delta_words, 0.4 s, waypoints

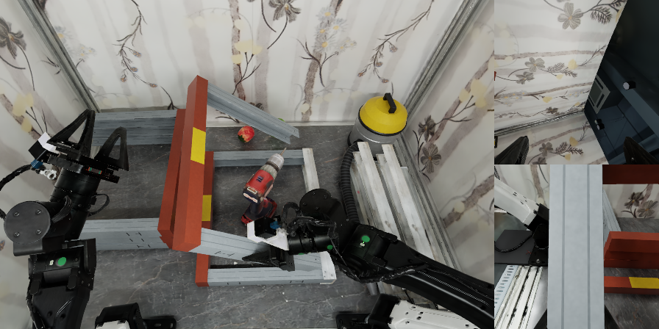R -2 625 215, -92 39 -3, -5 -3 100, 34. L -252 387 353, 31 -40 86, -17 -91 -36, 84. Camera 876, -1 82 57, 100 1 0

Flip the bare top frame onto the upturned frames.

R right 10 up 95 near 10 tipaway 4 ccw 6 tipleft 24 close 34 L right 90 near 30 cw 20 close 1
